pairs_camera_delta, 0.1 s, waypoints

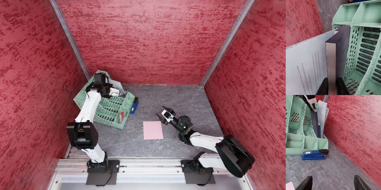R 128 114 809, -69 -56 47, 65 -76 5, 61. L -231 -33 869, 16 -3 99, -21 98 7, 12. Camera 894, 1 -64 -77

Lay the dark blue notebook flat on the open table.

R: position x=+0 y=+0 z=+0 rotation rx=+0.0 ry=+0.3 rz=+0.1 grip=-1 | L: position x=+11 y=-6 z=-86 rotation rx=+7.4 ry=+3.3 rz=+0.4 grip=-12
